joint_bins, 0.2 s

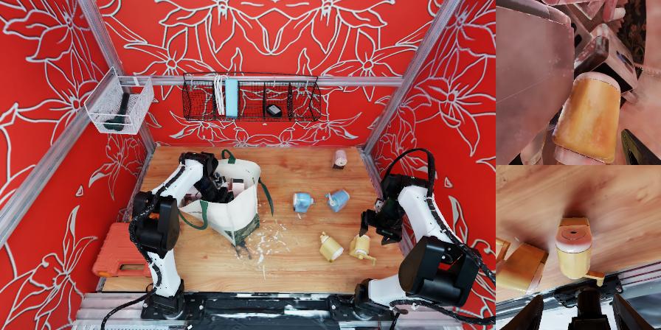R joints -17 83 68 -86 -1 7, 187 -357 138, -17 7 -98, -40 -92 0, 66. L joints -12 107 87 -79 29 -4, 285 152 128, -24 -44 -86, -4 -89 46, 79. Camera -135 67 880, 65 0 -76, 0 -100 0

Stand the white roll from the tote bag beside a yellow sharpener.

128 128 128 128 128 128 188 127 128 126 131 128 126 222
